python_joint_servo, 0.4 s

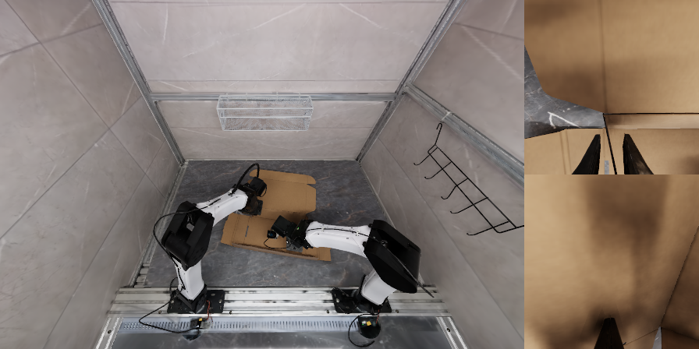R joints 54 101 54 -35 21 -29, 237 -83 15, 37 -11 -92, 91 -14 38, 0. L joints -32 108 74 -42 -7 -19, 356 111 52, 27 -3 -96, -19 -98 -2, 20. Camera -51 66 801, 65 -1 -76, 0 -100 0
right.servo_j([0.946, 1.767, 0.947, -0.610, 0.372, -0.502])
right.gripper.move(0.000)
left.servo_j([-0.551, 1.892, 1.300, -0.731, -0.129, -0.339])
left.gripper.move(0.020)

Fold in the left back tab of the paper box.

right.servo_j([0.948, 1.797, 0.930, -0.556, 0.332, -0.484])
left.servo_j([-0.541, 1.893, 1.320, -0.793, -0.097, -0.356])
